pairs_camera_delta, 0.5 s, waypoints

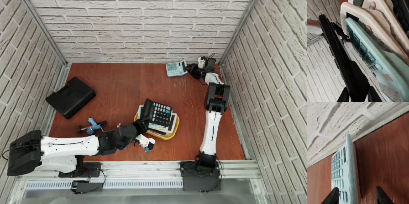R 244 -225 1142, -54 -31 78, 66 42 62, 50. L -33 90 792, 57 -43 70, -58 39 71, 24. Camera 911, 2 -50 -86

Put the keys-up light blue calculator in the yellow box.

R: position x=-16 y=-9 z=+19 rotation rx=-1.0 ry=+0.3 rz=+0.4 grip=-14 | L: position x=+1 y=+6 z=+16 rotation rx=-0.6 ry=+0.9 rz=-2.1 grip=+12
